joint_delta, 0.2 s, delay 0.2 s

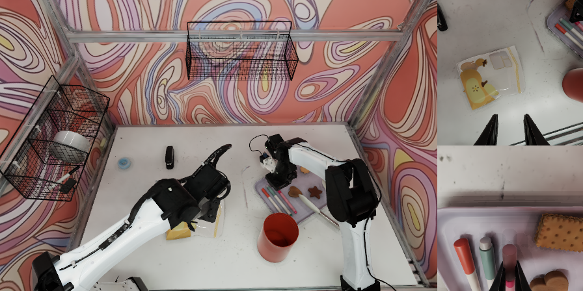R joints 21 126 94 -58 0 -9, 390 -157 23, 0 0 -100, 50 -87 0, 11. L joints -49 74 72 -64 -16 -28, 226 111 220, 46 -12 -88, -30 -95 -2, 30. Camera -109 71 890, 64 0 -77, -1 -100 -1

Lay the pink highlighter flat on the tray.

R501497494501500501497 L379594568487414347499
